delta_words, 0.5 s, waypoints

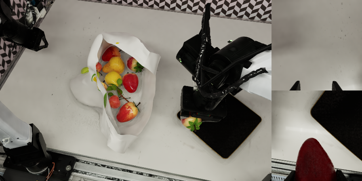R 144 554 272, -11 99 2, 99 11 -13, 47. L -326 565 550, 18 87 45, 93 0 -37, 39. Camera 690, -1 84 54, 100 1 0

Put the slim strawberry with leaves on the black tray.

R right 95 down 36 away 43 tipaway 3 ccw 1 tipleft 3 close 6 L right 0 tipaway 0 open 1
